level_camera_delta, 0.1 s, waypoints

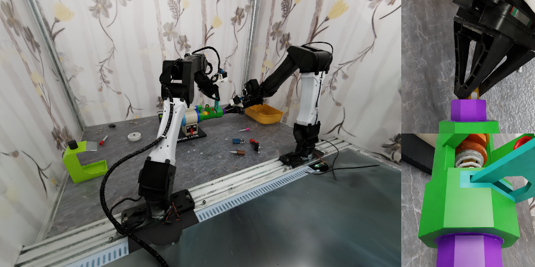R 143 327 864, -91 42 5, -30 -72 63, 16. L 87 251 839, 59 75 29, 41 3 -91, 18. Camera 430, 0 48 88, 100 0 0

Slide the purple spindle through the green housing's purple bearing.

R500500500501499500484 L500502504500496500482
